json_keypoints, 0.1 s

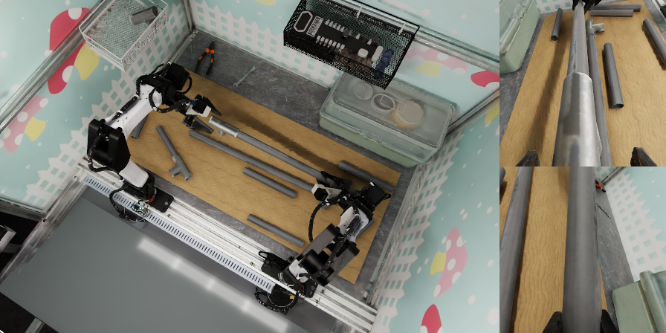R 336 -244 126, 39 87 -29, 71 -9 70, 27. L 299 167 214, 11 -89 -44, -98 -3 -18, 60. Camera -76 -184 1206, 28 16 -95, 49 -87 0
{"right": {"points": [288.4, -348.9, 161.2, 319.1, -242.4, 109.6, 352.5, -246.4, 142.4]}, "left": {"points": [285.7, 273.6, 266.7, 259.4, 165.5, 206.4, 338.5, 168.0, 221.0]}}

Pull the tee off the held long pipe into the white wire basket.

{"right": {"points": [288.5, -348.2, 159.9, 328.2, -242.7, 117.6, 342.5, -244.4, 131.5]}, "left": {"points": [289.2, 271.2, 268.2, 286.8, 164.8, 209.8, 323.3, 166.1, 217.8]}}
